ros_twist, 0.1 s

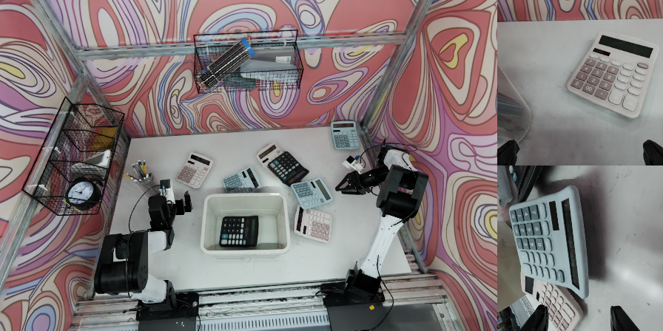R 359 -351 63, 0 75 -66, 8 -66 -75, 44. L 382 304 79, 90 0 -44, -1 -100 -2, 95. Camera -128 24 997, 56 -2 -83, -6 -100 -2

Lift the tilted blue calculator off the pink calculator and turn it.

right_twist: {linear: {x: 0.015, y: 0.015, z: -0.011}, angular: {x: 0.00, y: -0.02, z: -0.02}}
right_gripper: {position: 0.045}
left_twist: {linear: {x: 0.000, y: 0.000, z: 0.000}, angular: {x: 0.00, y: 0.00, z: 0.00}}
left_gripper: {position: 0.095}
